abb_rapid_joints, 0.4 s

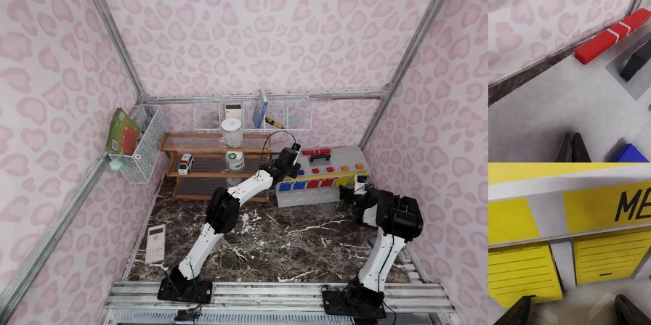R joints -20 124 48 53 -22 -4, 492 -412 29, 93 7 -35, 5 -100 -8, 72. L joints -42 141 129 -21 -10 -5, 528 -123 151, 72 -42 -56, -51 -86 -1, 0. Camera -133 25 898, 66 9 -74, 8 -100 -5
T_ROB_R: MoveAbsJ [-20.0,123.5,48.3,53.5,-22.5,-4.3], vmax, fine, tool0;
T_ROB_R: g_MoveTo 71.6;
T_ROB_L: MoveAbsJ [-41.8,141.5,128.7,-20.8,-9.9,-5.2], vmax, fine, tool0;
T_ROB_L: g_MoveTo 0.0;

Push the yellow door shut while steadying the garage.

T_ROB_R: MoveAbsJ [-13.0,125.9,46.2,54.9,-3.4,3.1], vmax, fine, tool0;
T_ROB_R: g_MoveTo 72.3;
T_ROB_L: MoveAbsJ [-41.7,143.1,128.3,-23.4,-9.6,-5.4], vmax, fine, tool0;
